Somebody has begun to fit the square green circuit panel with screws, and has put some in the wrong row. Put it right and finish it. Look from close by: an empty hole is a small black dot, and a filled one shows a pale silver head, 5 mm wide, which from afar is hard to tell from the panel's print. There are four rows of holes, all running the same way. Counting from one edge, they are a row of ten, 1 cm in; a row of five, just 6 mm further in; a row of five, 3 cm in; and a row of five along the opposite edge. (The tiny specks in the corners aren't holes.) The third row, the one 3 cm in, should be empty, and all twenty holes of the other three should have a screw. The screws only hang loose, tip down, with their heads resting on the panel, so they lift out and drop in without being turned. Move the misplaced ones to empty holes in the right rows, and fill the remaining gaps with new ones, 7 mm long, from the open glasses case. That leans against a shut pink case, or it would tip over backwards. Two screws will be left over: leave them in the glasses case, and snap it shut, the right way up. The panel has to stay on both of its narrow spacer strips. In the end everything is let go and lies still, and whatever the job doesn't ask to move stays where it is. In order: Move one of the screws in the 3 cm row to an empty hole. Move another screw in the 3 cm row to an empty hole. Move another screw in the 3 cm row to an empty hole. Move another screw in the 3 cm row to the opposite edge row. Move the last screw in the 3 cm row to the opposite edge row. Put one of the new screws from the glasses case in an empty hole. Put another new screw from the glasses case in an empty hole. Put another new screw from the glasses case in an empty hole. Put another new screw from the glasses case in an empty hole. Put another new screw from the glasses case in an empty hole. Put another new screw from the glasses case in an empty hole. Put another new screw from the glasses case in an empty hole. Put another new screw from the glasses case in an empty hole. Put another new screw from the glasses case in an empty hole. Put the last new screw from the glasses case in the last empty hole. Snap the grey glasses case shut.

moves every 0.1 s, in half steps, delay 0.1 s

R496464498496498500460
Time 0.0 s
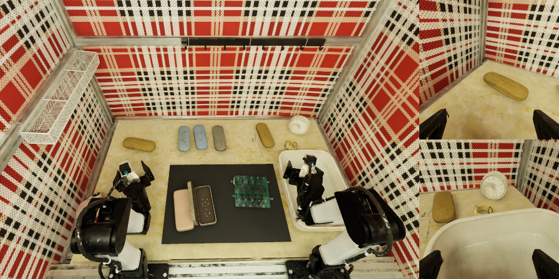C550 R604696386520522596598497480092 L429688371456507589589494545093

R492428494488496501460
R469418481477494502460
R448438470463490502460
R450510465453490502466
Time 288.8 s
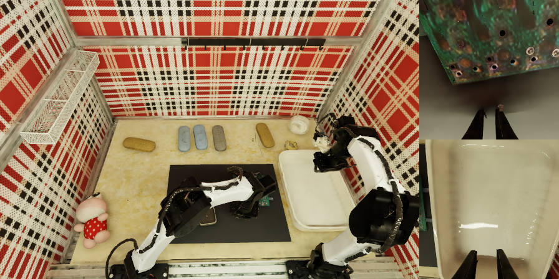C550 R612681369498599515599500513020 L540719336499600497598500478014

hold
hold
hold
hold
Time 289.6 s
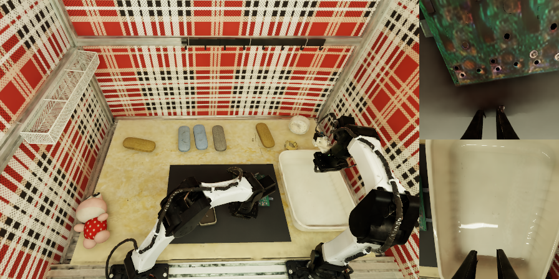C550 R612681369498599515599500513020 L540719336499600499598501481017

L513470511493482501500
L510490507489480504500
L503512499486482506500
L495532496482482509500
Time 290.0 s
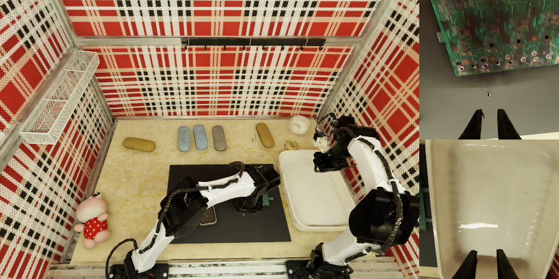C550 R612681369498599515599500513020 L545710339503600501599497489018

L490544493480480510500
L489542495482484509500
L494534495486488506500
L496526494487494505500
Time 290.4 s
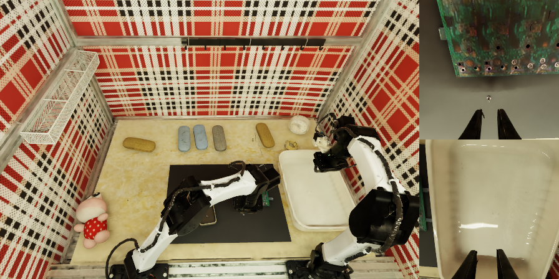C550 R612681369498599515599500513020 L544713339501600497600499496018

L498524495489496504500
L498524495489498504500
L495524496489498504500
L495522496491498505500
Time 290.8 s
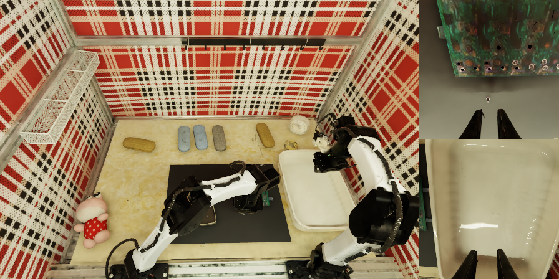C550 R612681369498599515599500513020 L544714339501600495600499497018

L495514496494500504500
L499504497
hold
hold
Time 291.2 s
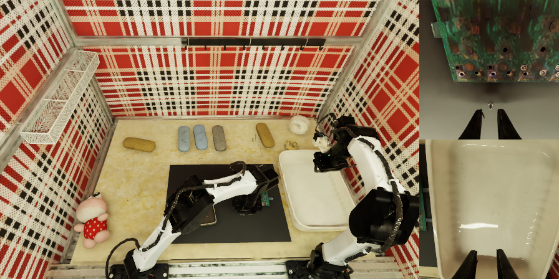C550 R612681369498599515599500513020 L544716339499600492600501498018

hold
hold
L499504502500500500495
L499510506500500500495
L500516509
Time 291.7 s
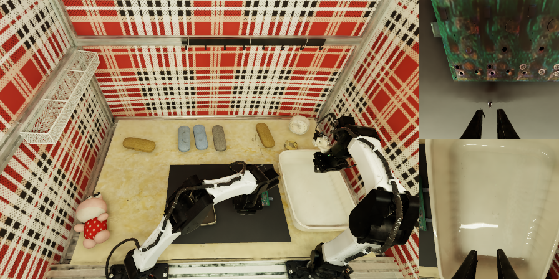C550 R612681369498599515599500513020 L544716339499600492600501498016

L500518509
L501514507
L504508506
L505504507
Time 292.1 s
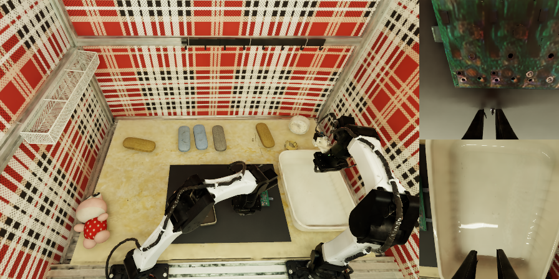C550 R612681369498599515599500513020 L543718339498600491600502499014

L504504506
L505504504
L505504504
L501504503
hold
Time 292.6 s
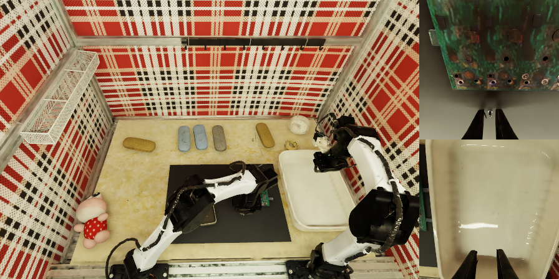C550 R612681369498599515599500513020 L544718340500600492600500499014

hold
L496504498
L496502498
L496502498
L496502498
L497502496
hold
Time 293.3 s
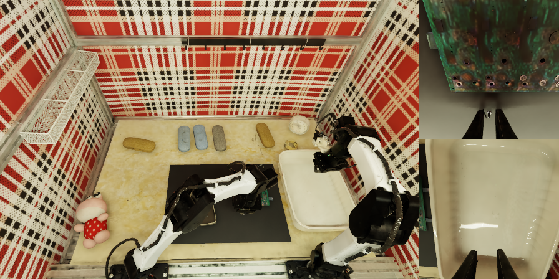C550 R612681369498599515599500513020 L544718340500600492600500498014

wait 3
L500506500
L500512500
L500512500
L502508501
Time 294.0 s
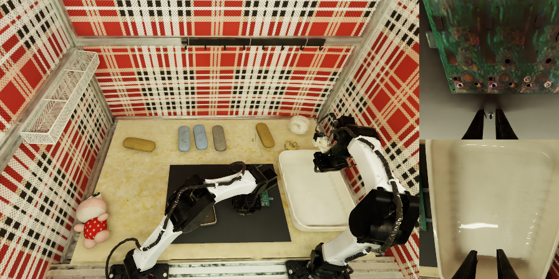C550 R612681369498599515599500513020 L543719339499600491600501498014

L505502503
L505502503
L505502504
L505502503
L505502504
L503502504
L503502504
L503502504
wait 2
L504490502504500497500
L506478505504500495500
L504482502504500497500
L501488498500500500500
L501488498
L501488498
L504488500
L504488500
L504488500
L503488499
L504488500
L503488499
L502488501
L498490499
